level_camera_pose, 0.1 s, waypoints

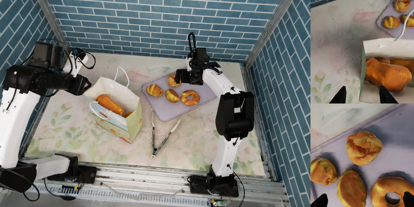R 166 756 622, -25 85 47, 97 23 11, 93. L -255 569 445, 27 79 55, 90 0 -44, 44. Camera 884, 2 85 53, 100 -2 0
R542689406475585547597523511093 L436642361527579555590500456044

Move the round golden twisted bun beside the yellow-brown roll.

R542687404473584547596523513093 L436642361527579555589500455045
